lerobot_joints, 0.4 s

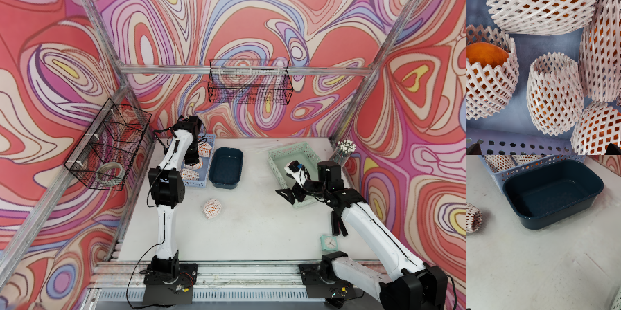R joints 12 62 50 -28 -34 -24, 284 -144 217, 50 69 -53, 80 -60 -2, 91. L joints -9 132 133 -80 -14 -111, 483 276 141, 20 21 -96, 94 22 25, 80. Camera -116 64 882, 64 0 -77, 0 -100 0
{"right_j1.pos": 12.4, "right_j2.pos": 62.4, "right_j3.pos": 49.8, "right_j4.pos": -27.9, "right_j5.pos": -33.8, "right_j6.pos": -24.2, "right_grip.pos": 100, "left_j1.pos": -8.8, "left_j2.pos": 132.1, "left_j3.pos": 132.6, "left_j4.pos": -80.4, "left_j5.pos": -13.5, "left_j6.pos": -110.8, "left_grip.pos": 88}

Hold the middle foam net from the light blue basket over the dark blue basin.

{"right_j1.pos": 12.4, "right_j2.pos": 62.4, "right_j3.pos": 49.8, "right_j4.pos": -27.9, "right_j5.pos": -33.8, "right_j6.pos": -24.2, "right_grip.pos": 100, "left_j1.pos": -9.9, "left_j2.pos": 137.3, "left_j3.pos": 139.8, "left_j4.pos": -76.7, "left_j5.pos": -15.8, "left_j6.pos": -114.2, "left_grip.pos": 89}
